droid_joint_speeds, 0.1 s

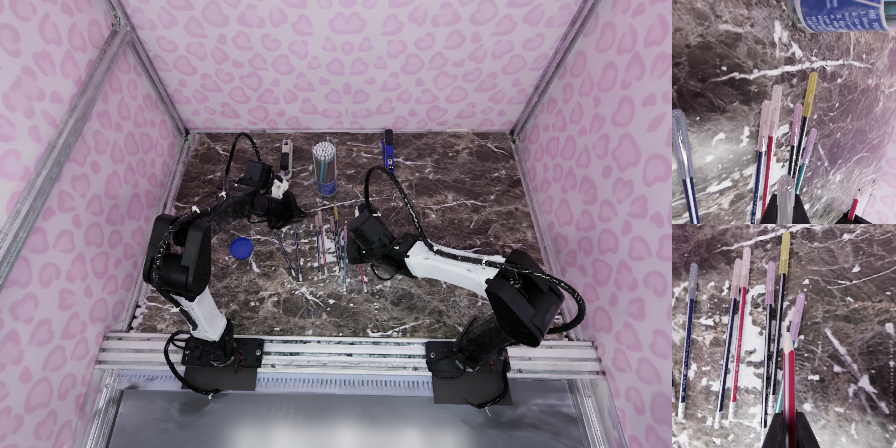R joints 51 87 50 -18 9 40, 261 -29 83, 48 34 -81, 20 -94 -28, 6. L joints -13 100 63 -27 36 -37, 356 121 79, 20 -64 -74, 20 -71 67, 8. Camera -163 -3 963, 49 3 -87, 2 -100 -2

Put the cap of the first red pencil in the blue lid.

[-0.35, -0.14, -0.16, -0.07, 0.03, -0.24, 1.00, 0.14, -0.01, 0.15, -0.52, -0.30, 0.47, 1.00]
